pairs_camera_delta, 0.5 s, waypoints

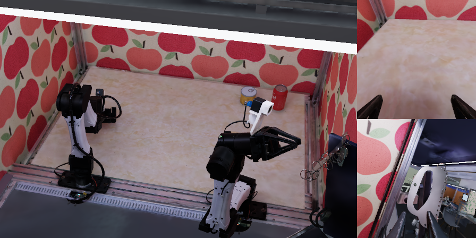R 273 58 1058, 83 -4 -56, -54 25 -81, 29. L -338 -39 1995, 4 -28 96, 100 6 -3, 93. Camera 1352, 0 -75 -67

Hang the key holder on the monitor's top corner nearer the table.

R: position x=-3 y=+5 z=-2 rotation rx=+1.5 ry=+0.2 rz=-0.2 grip=+1 | L: position x=+0 y=+0 z=+0
